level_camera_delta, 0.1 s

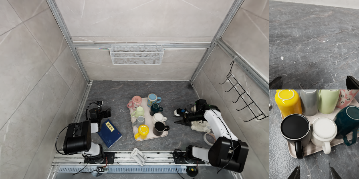R 300 732 332, -71 68 16, 17 -6 98, 43. L -254 830 473, 12 47 87, 99 -12 -7, 93. Camera 891, 0 77 64, 100 0 0

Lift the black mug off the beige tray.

R493497480493489500499
